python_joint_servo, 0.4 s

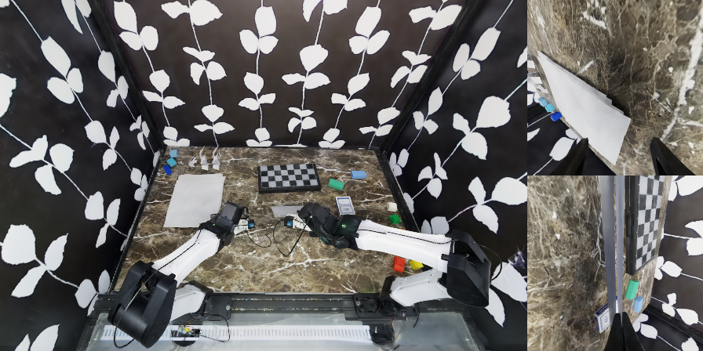R joints 57 81 52 -27 37 -47, 276 -85 137, 74 1 -67, 67 0 74, 1. L joints -26 69 33 -26 -28 61, 267 258 73, 57 23 -79, -79 -9 -60, 57. Camera -134 115 885, 62 -2 -79, -2 -100 2
right.servo_j([0.988, 1.420, 0.907, -0.475, 0.651, -0.815])
right.gripper.move(0.001)
left.servo_j([-0.460, 1.196, 0.570, -0.459, -0.487, 1.064])
left.gripper.move(0.057)

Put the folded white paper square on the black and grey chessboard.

right.servo_j([0.836, 1.534, 1.026, -0.285, 0.659, -1.065])
right.gripper.move(0.000)
left.servo_j([-0.410, 1.065, 0.379, -0.169, -0.606, 1.212])
left.gripper.move(0.073)
